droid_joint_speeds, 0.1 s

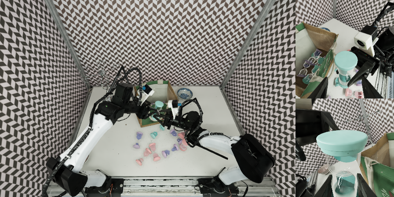R joints 35 87 39 55 -34 24, 292 22 257, 34 94 9, 89 -29 -36, 35. L joints -28 78 83 -42 32 9, 291 49 319, 34 -79 -52, -85 -49 19, 57. Camera -112 62 883, 63 1 -77, 0 -100 -1

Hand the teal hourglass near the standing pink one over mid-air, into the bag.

[0.00, 0.00, 0.00, 0.00, 0.00, 0.00, 0.81, -0.18, 0.19, -0.04, 0.20, -0.13, -0.05, 0.38]
